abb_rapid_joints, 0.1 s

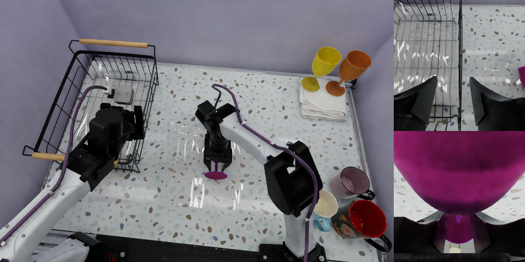R joints 34 121 94 -67 -3 37, 273 -75 41, -10 0 -100, -5 -100 0, 37. L joints -25 72 54 -10 -18 -9, 369 188 204, 89 -6 -45, -8 -100 -1, 56. Camera 5 -14 867, 44 1 -90, 1 -100 0
T_ROB_R: MoveAbsJ [34.4,120.6,93.5,-66.8,-3.0,37.1], vmax, fine, tool0;
T_ROB_R: g_MoveTo 37.1;
T_ROB_L: MoveAbsJ [-24.7,71.9,53.5,-9.6,-18.0,-8.7], vmax, fine, tool0;
T_ROB_L: g_MoveTo 55.8;

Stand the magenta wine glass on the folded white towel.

T_ROB_R: MoveAbsJ [34.5,121.0,93.8,-68.1,-3.4,37.2], vmax, fine, tool0;
T_ROB_R: g_MoveTo 31.4;
T_ROB_L: g_MoveTo 56.0;
